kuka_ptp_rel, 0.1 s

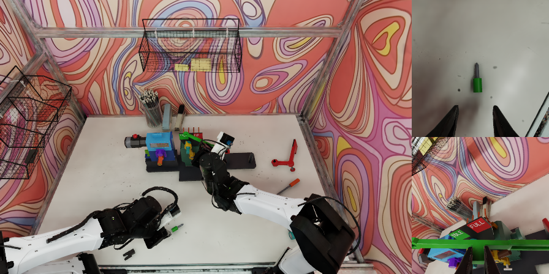R joints 47 87 49 23 35 47, 375 -53 227, 96 18 -20, 2 -78 -62, 13. L joints -55 64 30 -25 2 5, 147 85 54, 25 -43 -87, -86 -51 0, 40. Camera -129 -56 880, 64 0 -77, -1 -100 0

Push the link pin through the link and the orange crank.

R: PTP_REL {A1 0.00, A2 -0.01, A3 -0.01, A4 0.10, A5 0.15, A6 -0.16}
R: GRIP(0.0)
L: PTP_REL {A1 -0.66, A2 1.74, A3 -0.30, A4 1.96, A5 -0.68, A6 -1.22}
L: GRIP(40.5)
